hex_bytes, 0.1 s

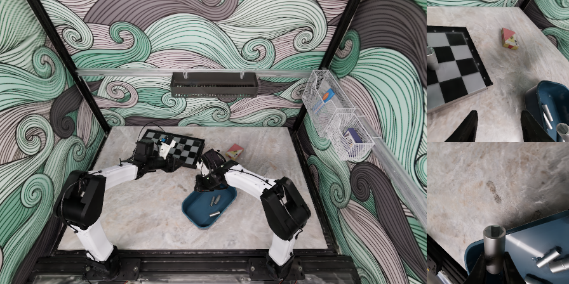R -61 805 422, -54 84 11, 82 49 30, 19. L -155 783 548, 74 52 43, 66 -43 -62, 49. Camera 909, 0 76 65, 100 -1 0

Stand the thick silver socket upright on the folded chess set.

82380D7E486B7E973AFFF7D88517DB779824807747
